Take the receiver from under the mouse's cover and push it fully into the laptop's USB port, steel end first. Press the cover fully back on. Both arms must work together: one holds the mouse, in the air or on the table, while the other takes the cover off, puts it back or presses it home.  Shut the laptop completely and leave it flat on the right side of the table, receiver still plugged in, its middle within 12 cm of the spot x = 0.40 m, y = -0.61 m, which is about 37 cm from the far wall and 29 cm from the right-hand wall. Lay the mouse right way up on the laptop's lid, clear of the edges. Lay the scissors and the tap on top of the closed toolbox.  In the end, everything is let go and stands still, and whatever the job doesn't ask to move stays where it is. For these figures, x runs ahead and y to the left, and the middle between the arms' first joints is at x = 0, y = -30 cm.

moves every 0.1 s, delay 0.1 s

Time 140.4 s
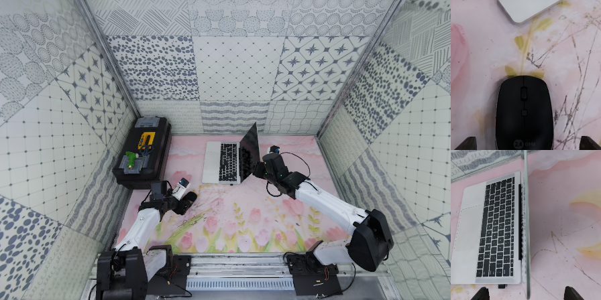C551 R544682375478564573593537496059 L457713347537578550582498443077

R493502512 L505521509
R493504513 L503520507
R493503512501499502500 L502515506
R493503513 L502514505
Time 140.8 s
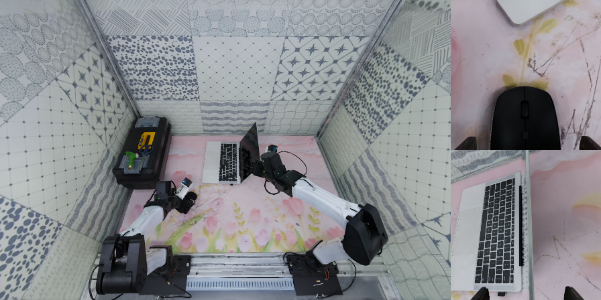C551 R543684378478564574593537496059 L459717351537578551582499443077

R494501509 L501512501
R495500507 L500512499
R495500507 L499512498
R495500508 L500513497
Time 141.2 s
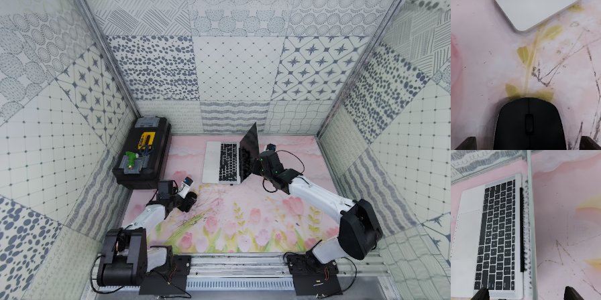C551 R542686381478564574593538495059 L459719353537577553582500443077

R495502508 L501514497
R495503508 L501513497
R496501506 L500512496
R497499504 L499510494
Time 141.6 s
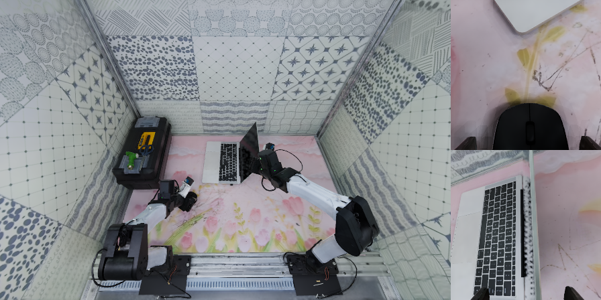C551 R541687383478564574592538495059 L460720354537577553582500443077

R497497502 L499509494
R497497501 L499510493
R497498501 L499510492
R498499500 L499509493
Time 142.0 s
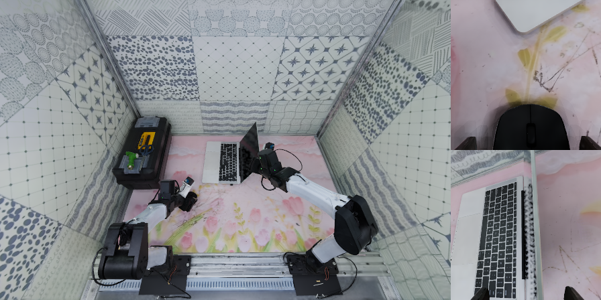C551 R541687384477563574592538496059 L460721354536577553582500443077

L499505496
hold
hold
hold
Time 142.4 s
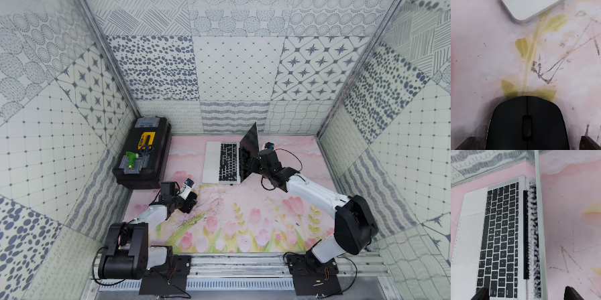C551 R540687384476563574592539497059 L460723353535578552583500444077

hold
hold
R500500500500500500460 L500500500500501499460
R500500500500500500460 L500500500500501499460
R500500500500500500460 L500500500500501499460
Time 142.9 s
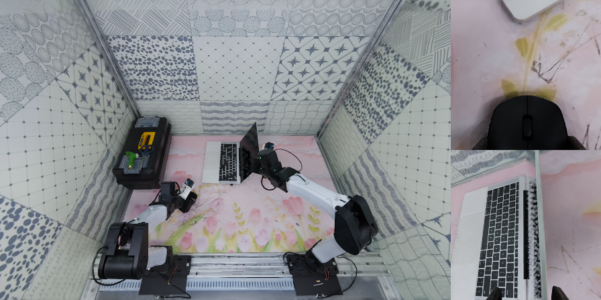C551 R540687384476563574592539497030 L460723353535578552583500444057

R500500500500500500479 L501500499500501499460
R498499500501500501494 L501500499500501499460
L501500499500501499460
hold
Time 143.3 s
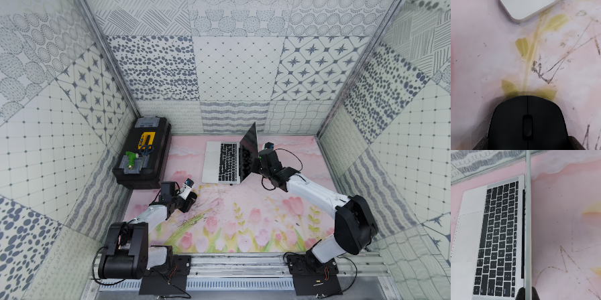C551 R541687384476563573593538498003 L460723353535578552583500444056

hold
L500500499
R501499501 L500500500
R501499501
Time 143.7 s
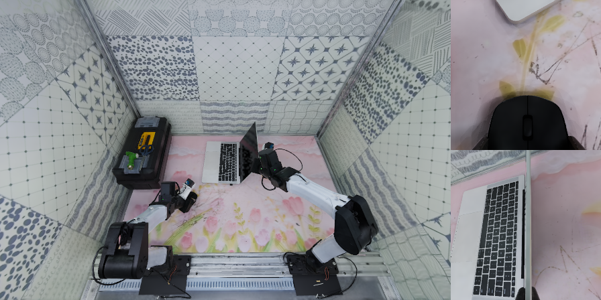C551 R541687384476563573593538498003 L460723353536577552582500443056

hold
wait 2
R501499501 L500494500
R501499501 L500488500
L500480500
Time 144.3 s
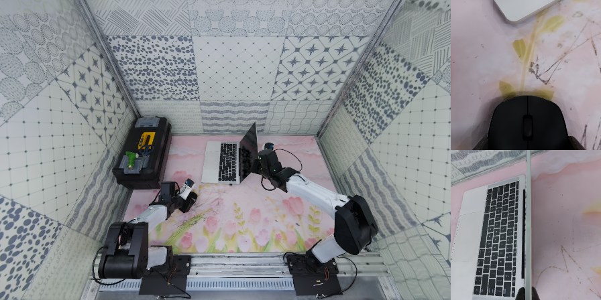C551 R540687384476563574592538497003 L460723353536578552582500443056

L500473501
R503490500500500498497 L500462505
R505480499500499495497 L500457507
R511475497500498493497 L500466505
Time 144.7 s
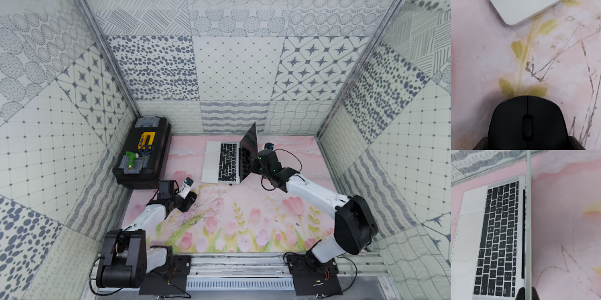C551 R540687384476563574592538497003 L460717352536578550582499443056

R518470495500496491497 L500479503
R530473492501494490497 L501489500
R541474489502492490497 L501490502
R548476486503491490497 L501488505
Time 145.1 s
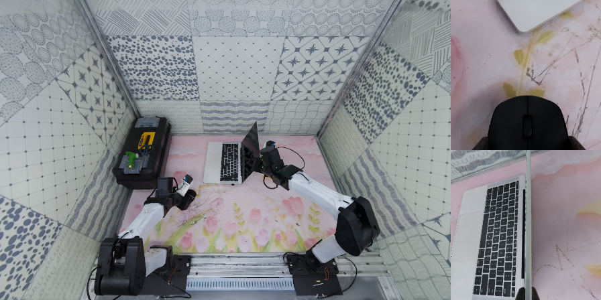C551 R544684383477566572594535497003 L460713351536579550582498443056

R547480485503490491497 L500487506503500501490
R542482485503488491497 L500487507504499501490
R539482486504486492497 L499490506504499501490
R537483485504485492497 L499495504
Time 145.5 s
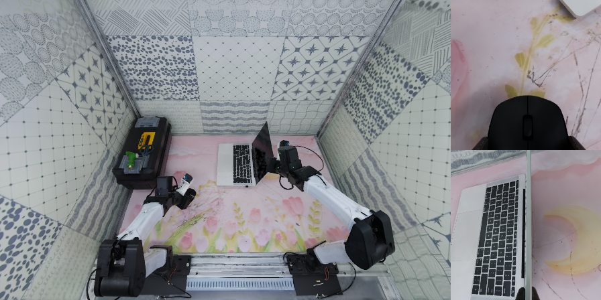C551 R560682381479567571595530499003 L460711352536578551582499443056

R536483483504485493497 L499499502
R534483483504484493497
R532484482504483493497
R531485482504482493497
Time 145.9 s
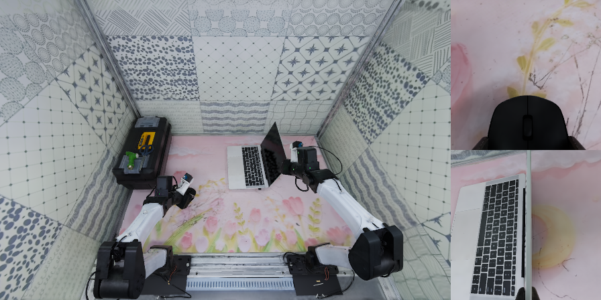C551 R575681378479568570596526504003 L460710352536578552583500444056

R529485481505482493497
R528486481505481493497
R527487480505481493497
R527487480505481493497
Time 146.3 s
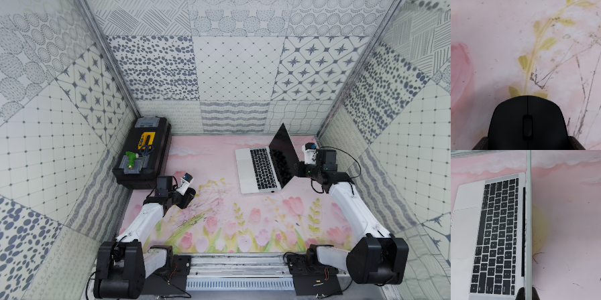C551 R589680375478569569597522510003 L460710353535578552583500444056

R525488480505480493497
R525487479505480493497
R524486479505479493497
R523485481506479493497
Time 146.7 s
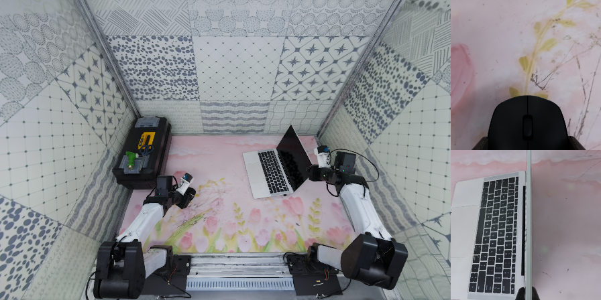C551 R602681371476570568597518516003 L460710353535578552583500444056

R521485484506479493497
R508485489506480495497
R504486491506480495497
R502487491507481495497
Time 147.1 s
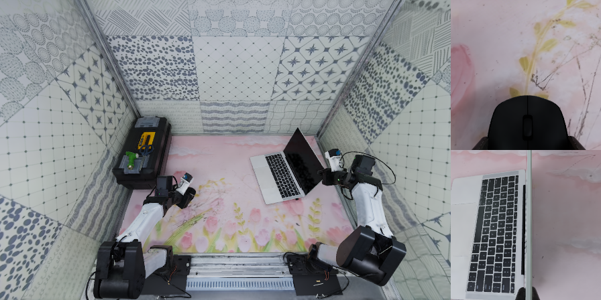C551 R613681367475571566597514521003 L460710353535578552583501444056

R499488492507482496497
R496490492507483496497
R495492494507483495497
R493491495507484495497
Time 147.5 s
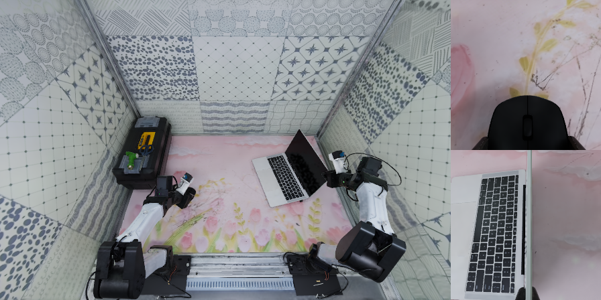C551 R617682366473571566596513525003 L460710353535578552583501444056

R490494496507484495497
R488495497507484495497
R488498497507485494497
R487500496507484494497
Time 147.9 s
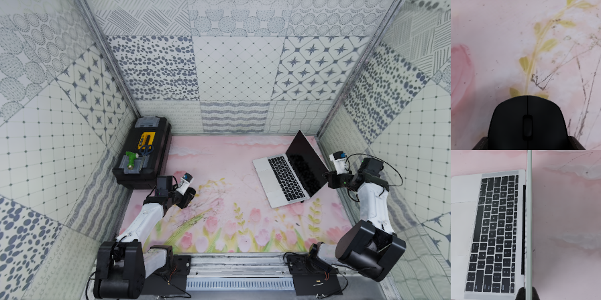C551 R618683365473571565596513525003 L460710353535578552583501444056

R486502496507485494497
R486501496507485493497
R486501496507485494497
R488502497506486494497
